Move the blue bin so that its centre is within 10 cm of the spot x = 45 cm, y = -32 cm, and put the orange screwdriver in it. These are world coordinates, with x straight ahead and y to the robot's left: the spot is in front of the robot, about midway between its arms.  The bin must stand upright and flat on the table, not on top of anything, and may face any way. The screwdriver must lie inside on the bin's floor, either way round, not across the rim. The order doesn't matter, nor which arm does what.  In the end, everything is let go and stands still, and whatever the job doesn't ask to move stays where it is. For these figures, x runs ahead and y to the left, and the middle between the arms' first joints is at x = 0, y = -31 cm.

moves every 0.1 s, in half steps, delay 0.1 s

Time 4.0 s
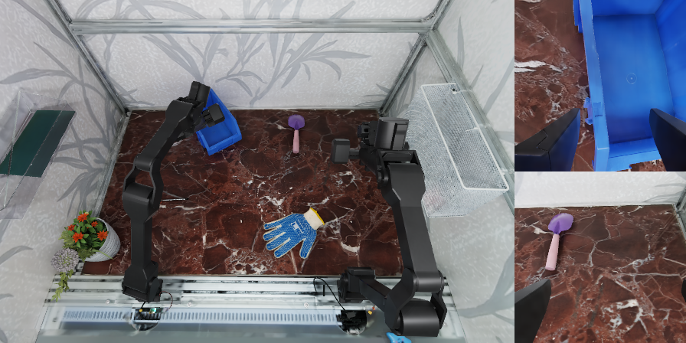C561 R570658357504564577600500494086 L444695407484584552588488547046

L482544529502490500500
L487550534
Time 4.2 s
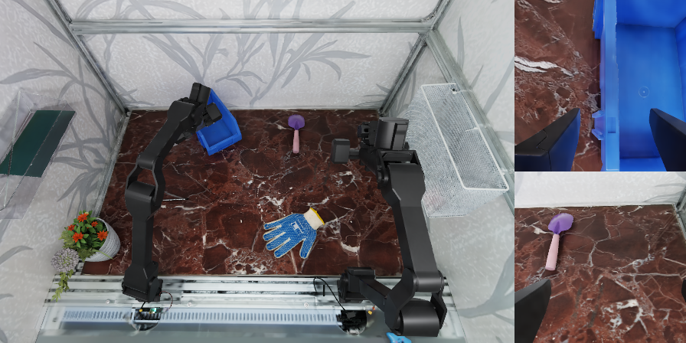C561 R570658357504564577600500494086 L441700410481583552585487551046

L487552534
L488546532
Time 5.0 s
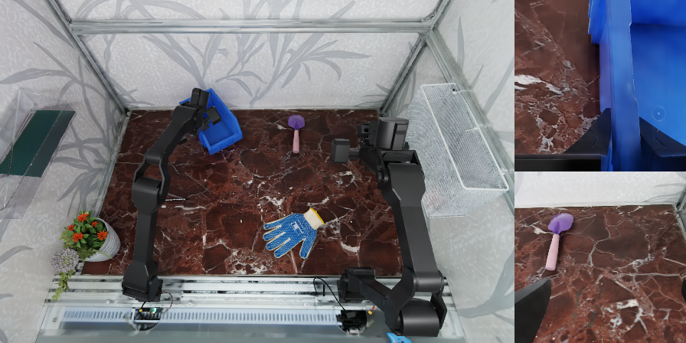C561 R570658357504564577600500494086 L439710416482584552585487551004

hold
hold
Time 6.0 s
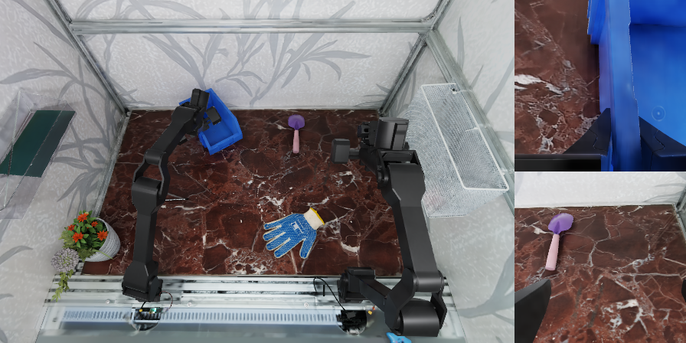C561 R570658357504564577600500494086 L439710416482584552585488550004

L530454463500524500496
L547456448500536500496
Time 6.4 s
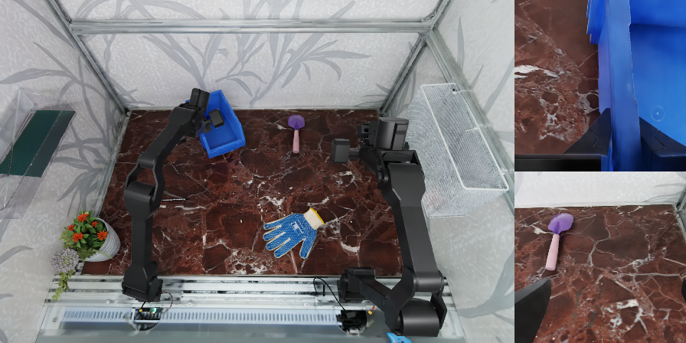C561 R570658357504564577600500494086 L447702406493584553595488530004

L580496424502554500496
L583498423500554498496
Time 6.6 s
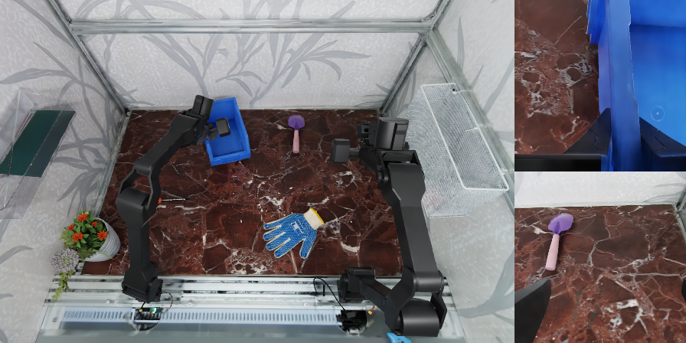C561 R570658357504564577600500494086 L455703398503584554599489512004

L584496425500552498496
L584498427502552500496
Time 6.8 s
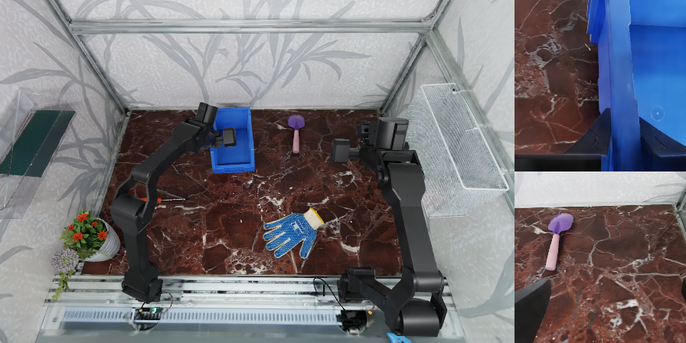C561 R570658357504564577600500494086 L463702390514584552599487494004

L571500441502544500496
L559506450502536498496
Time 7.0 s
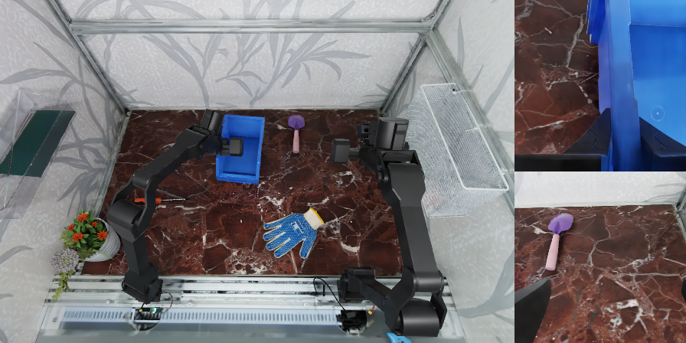C561 R570658357504564577600500494086 L471703383522584549597488477004

L536520470500520498496
L521532486500510500496
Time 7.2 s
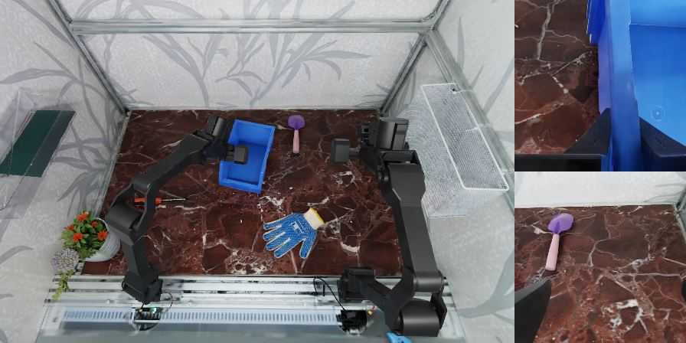C561 R570658357504564577600500494086 L475704380527584547594487469004

L509534496
L502532500
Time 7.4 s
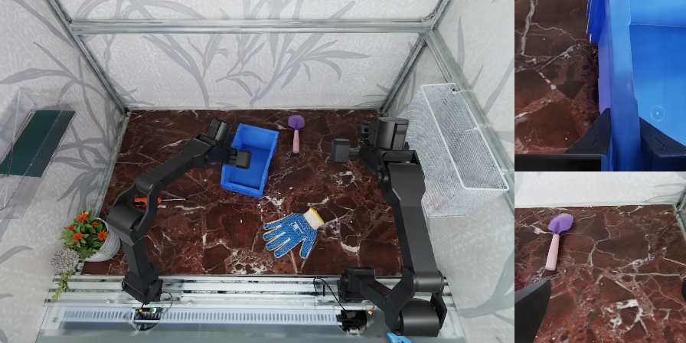C561 R570658357504564577600500494086 L475708379527584547594487468004

L502514500
hold
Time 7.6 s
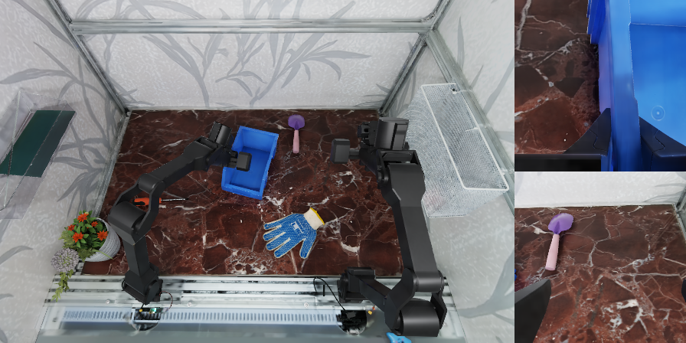C561 R570658357504564577600500494086 L475710379527584547594487468004

hold
hold
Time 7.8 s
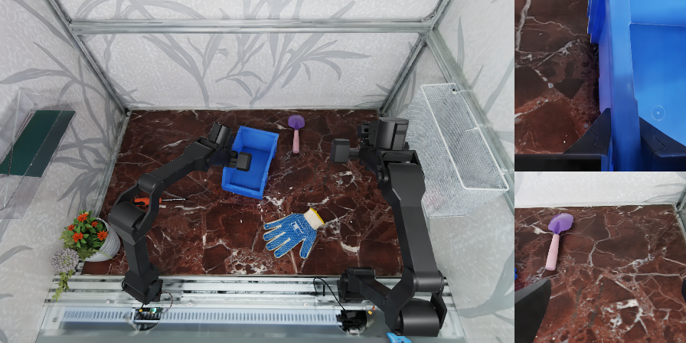C561 R570658357504564577600500494086 L475710379527584547594487468004

hold
L502500500500502498532
L502500500500502498532
L500500500500500500526
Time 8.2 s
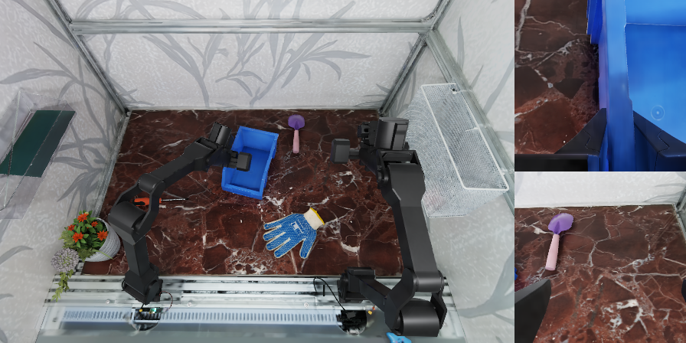C561 R570658357504564577600500494086 L475710379528584547594487468032

hold
hold
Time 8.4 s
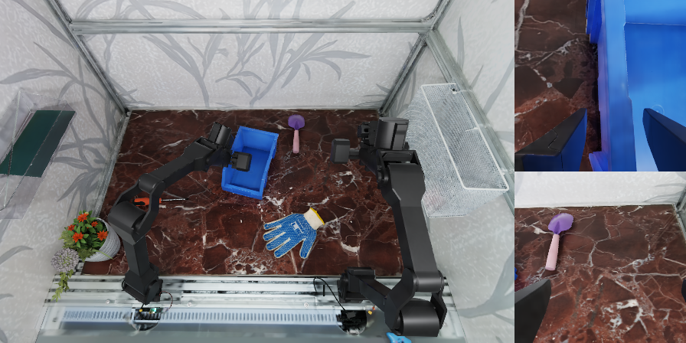C561 R570658357504564577600500494086 L475710379528584547594487468036

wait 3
L491476486
L483452472
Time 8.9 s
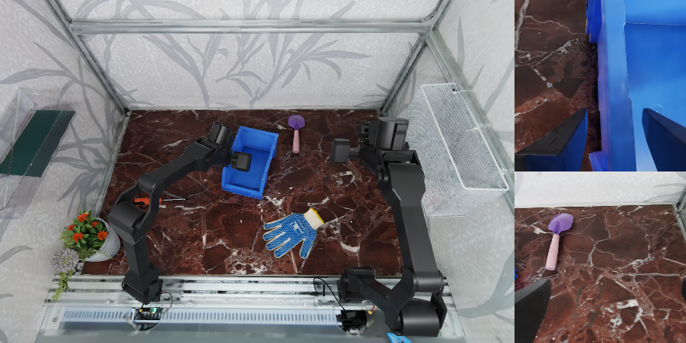C561 R570658357504564577600500494086 L475709378528584547594487468036

L476428458
L469418451
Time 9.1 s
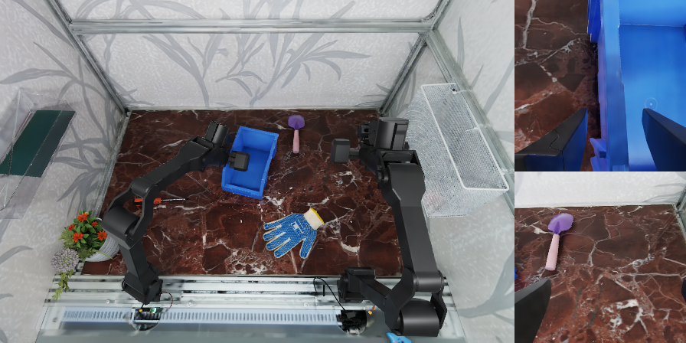C561 R570658357504564577600500494086 L473702375528584547594487468036

L456422446499506506520
L445430446498514512520
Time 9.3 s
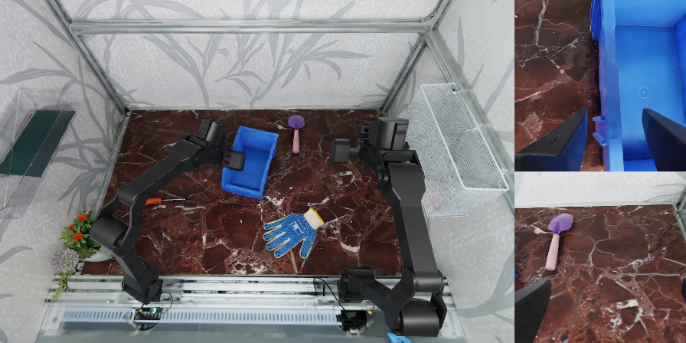C561 R570658357504564577600500494086 L469693370528584547594488467047

L416468453497532526509
L392498460497548538500
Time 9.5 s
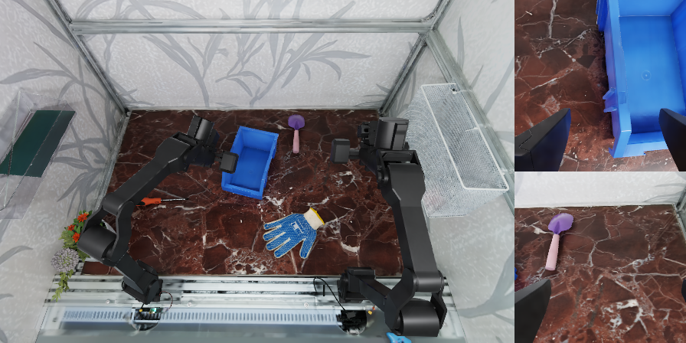C561 R570658357504564577600500494086 L461688365526586544591494459057

L378520466493558544500
L376526465490560543500
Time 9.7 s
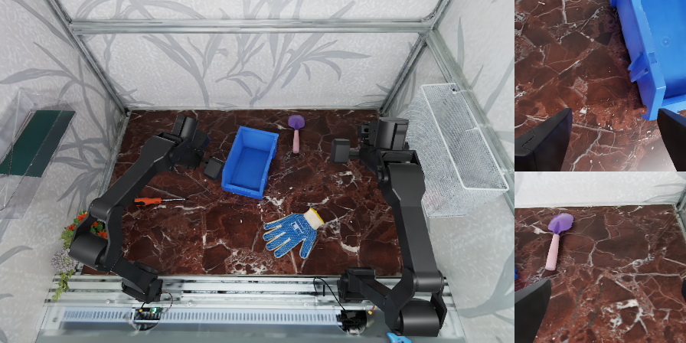C561 R570658357504564577600500494086 L449690361521591537580506441057

L372528467487560536500
L370528466484560529500
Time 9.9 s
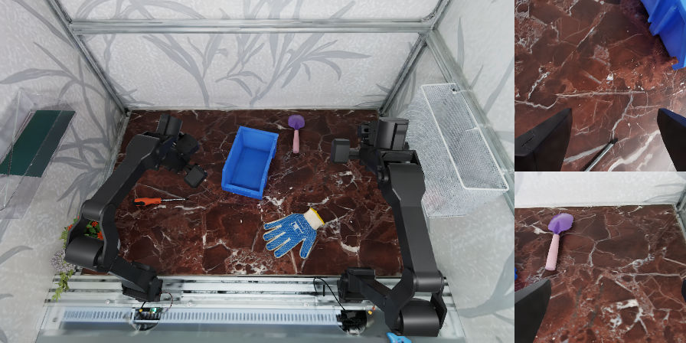C561 R570658357504564577600500494086 L436692358516595528565512425057

L370528464484560521500
L370528464484558517500
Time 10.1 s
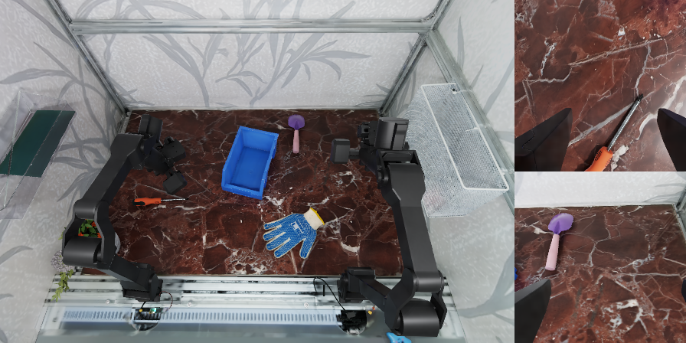C561 R570658357504564577600500494086 L423695355514597519547511412057

L372526467484554509500
L374526467483554505500
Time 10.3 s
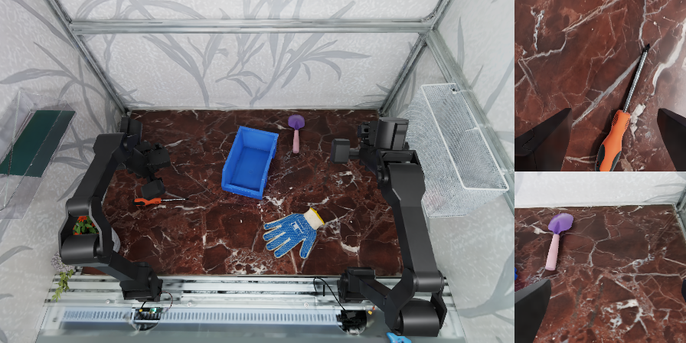C561 R570658357504564577600500494086 L409697351513598511529507404057

L401518472488542500500
L425514479490532500500
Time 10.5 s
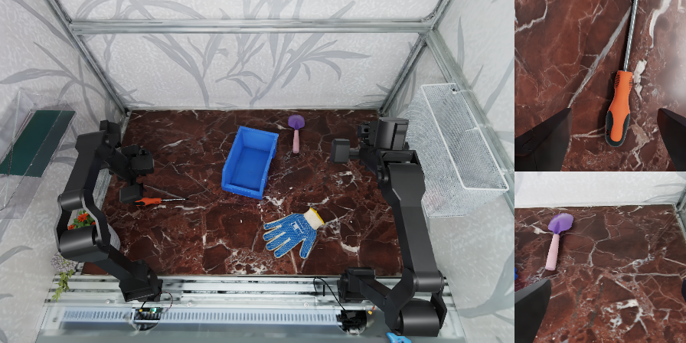C561 R570658357504564577600500494086 L398699348515599504512502401057

L463508491494516501500
L488504498
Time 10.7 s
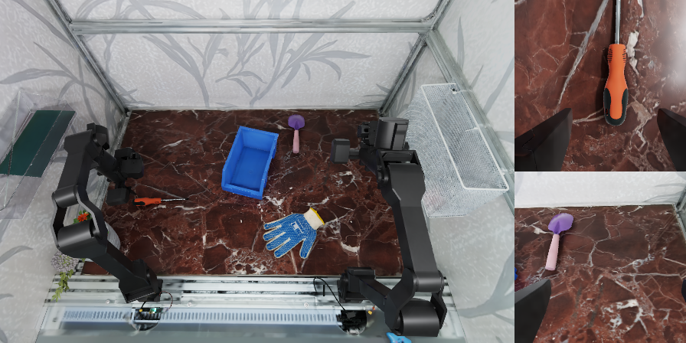C561 R570658357504564577600500494086 L394700348516599501507500400057

hold
hold
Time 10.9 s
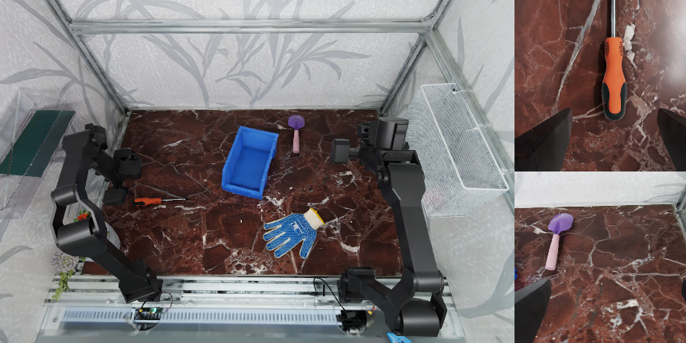C561 R570658357504564577600500494086 L394700347515599500505500400057

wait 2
L500522498
L499544494500498498500
